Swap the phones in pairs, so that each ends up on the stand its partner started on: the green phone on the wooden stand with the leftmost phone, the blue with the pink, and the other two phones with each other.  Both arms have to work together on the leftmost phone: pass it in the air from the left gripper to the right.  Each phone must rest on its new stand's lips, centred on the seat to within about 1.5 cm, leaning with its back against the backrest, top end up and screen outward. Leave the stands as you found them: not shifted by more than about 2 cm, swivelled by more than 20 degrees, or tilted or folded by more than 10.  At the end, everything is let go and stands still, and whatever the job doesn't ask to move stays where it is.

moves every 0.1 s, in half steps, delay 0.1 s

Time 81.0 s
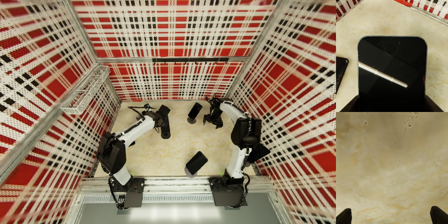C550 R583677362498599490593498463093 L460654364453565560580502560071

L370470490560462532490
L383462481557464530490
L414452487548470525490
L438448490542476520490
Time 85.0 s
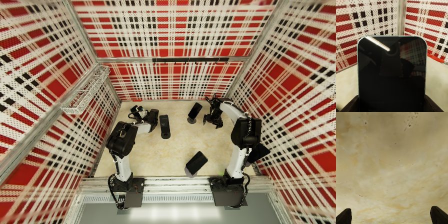C550 R583677362498599490593498463093 L435663381422521559561503579071

L506532489503500499490
L506524489
L503518490
L502516492
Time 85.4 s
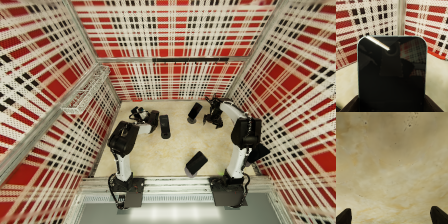C550 R583677362498599490593498463093 L435665381422521559561503579071

L502516492
L502516492
L502516492
L501514494
L500508496
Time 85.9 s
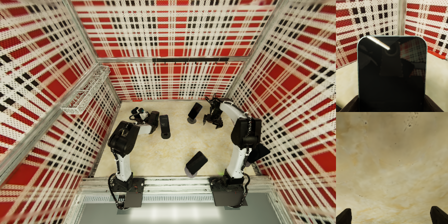C550 R583677362498599490593498463093 L435666380422520559561502580071

L499508497501500498523
L501508498498500499523
L501508498497502501520
L501506498
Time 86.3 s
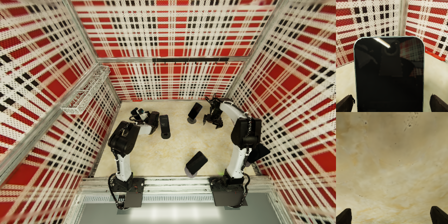C550 R583677362498599490593498463093 L435666380422520559560500580092

L501506498
hold
L514492494500500500500
L525480486
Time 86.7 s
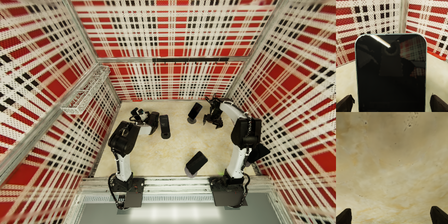C550 R583677362498599490593498463093 L435667379422520559560500580093

L536480469498500499500
L540476458499500497500
L509462435491504491500
L477448415481508485500
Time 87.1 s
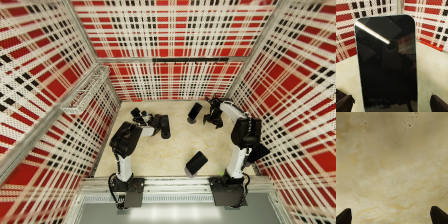C550 R583677362498599490593498463093 L442669375424522560563505578093

L438462386466514478500
L419492371454522471500
L416538363447526468500
L430566366442532465500
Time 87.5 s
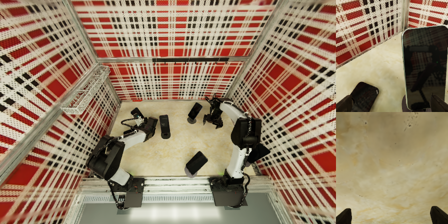C550 R583677362498599490593498463093 L433662357430537561568506573093

L461586376443540463500
L480594383446546460500
L501590403457550462500
L513582419466550462500
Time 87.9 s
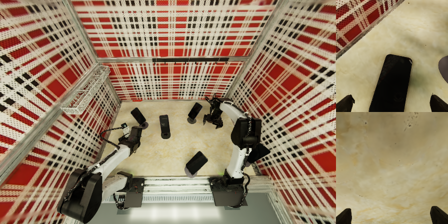C550 R583677362498599490593498463093 L422673337447562557578510562093

L524562445477544467500
L526548464484538474500
L526526484491528482500
L521512495495520488500
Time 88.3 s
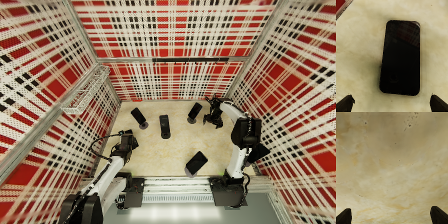C550 R583677362498599490593498463093 L421683327465576555587505548093

L519500503499514493500
L512496504501508494500
L508494502503504495500
L505494503503504495500
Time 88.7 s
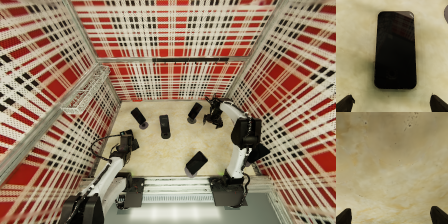C550 R583677362498599490593498463093 L423685326471578556590503543093

L504494502
L502496501
hold
hold
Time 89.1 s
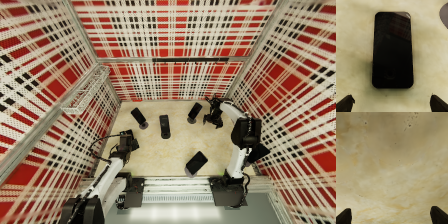C550 R583677362498599490593498463093 L424684326473578557591501542093

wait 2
L497504510504498502500
L495508518506498501500
L491518527508498502500
L489524535511498501500
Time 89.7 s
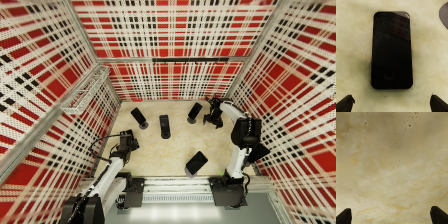C550 R583677362498599490593498463093 L424686327473578556591501542093

L489524537512500502500
L491518543515502501500
L493510539515502501500
L493508535512500502500
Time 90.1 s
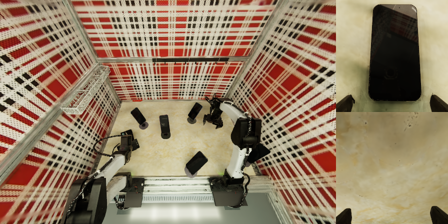C550 R583677362498599490593498463093 L422692329472578556591502542093

L497500528511500501500
L498496521509500500500
L497494514509500500500
L499494511507500499500
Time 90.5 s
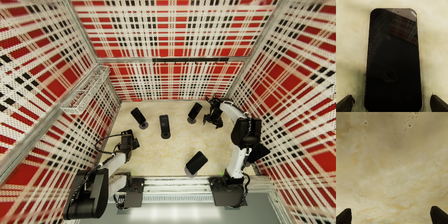C550 R583677362498599490593498463093 L421693332472577557591501542093

L500496509
L501498507
L499498506
L501500503
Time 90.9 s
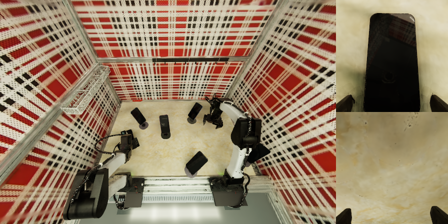C550 R583677362498599490593498463093 L421692333472576559591500542093

L499504506
L496510512502500501500
L494514515
L492512519
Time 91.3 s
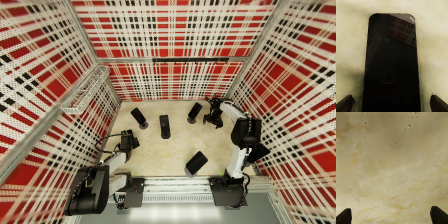C550 R583677362498599490593498463093 L421694334472576559590500543093

L495510518
L495508518502502501500
L498504512
L497504505
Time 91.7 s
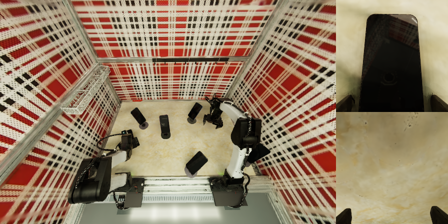C550 R583677362498599490593498463093 L420695336472575560591500542093

L500504500
hold
L501504498
L501504498
L501504498
L501504498
hold
L501502498
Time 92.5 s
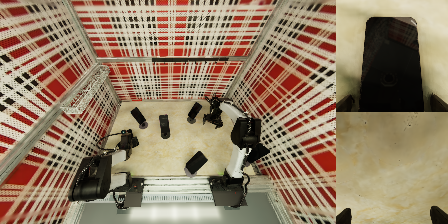C550 R583677362498599490593498463093 L420695337472575560591500542093

L502504496
L502504496
L502502496
L502502496
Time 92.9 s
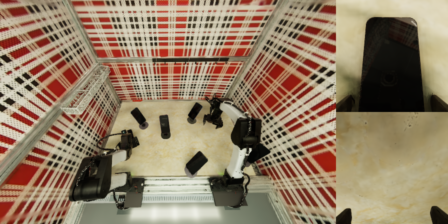C550 R583677362498599490593498463093 L420696337472575560591500542093

L502502496
L502502496
L502502496
R491472513509502500500 L502502496500500500460
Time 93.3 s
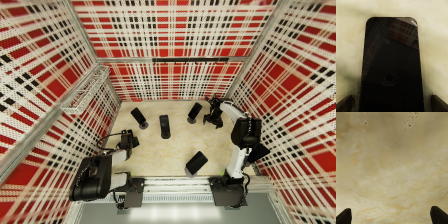C550 R583677362498599490593498463093 L420696337472575560591501542093

R482446525518504500500 L502502496500500500460
R462408543530506502500 L504502497501500498460
R442382551540506505500 L501502498501500498460
R419356550552508509500 L501502498501498498460
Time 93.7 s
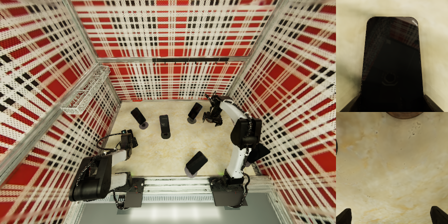C550 R580671366498600498592501462093 L419696337472575560591501542071

R408340546558510515500 L499502497500498500460
R402332541561512521500 L500484500
R397330541564512525500 L498468504503498499490
R405342531559512529500 L501450503
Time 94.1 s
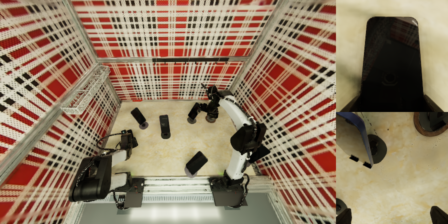C550 R566650373493597523591516462093 L420695336472576559591500542071

R410348525556510532500 L503434508503498499490
R431382520544508528500 L516422508504496500490
R445410519534506522500 L529412509507494499490
R466438518526504516500 L556408493504494500490
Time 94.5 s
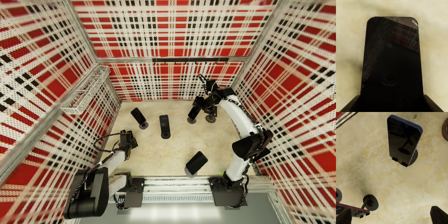C550 R552634374483589542588533465093 L423690333475579555591499542071

R480452517521504511500 L570406474501490503490
R487456516518502509500 L579390462505492507490
R491458513517502507500 L576378454512494511490
R492458511517500507500 L572366470521502516490
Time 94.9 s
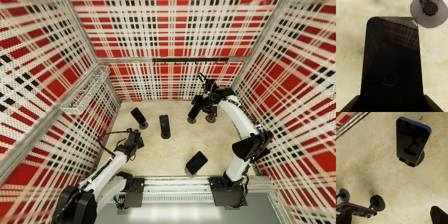C550 R550633375481588544586537464093 L439679328481581555593498536071

R492460511517500507500 L574360489528510519490
R493462510515500506500 L584366526535518519490
R495466506513500505500 L596372553538526518490
R495476504510500503500 L606392583541528517490
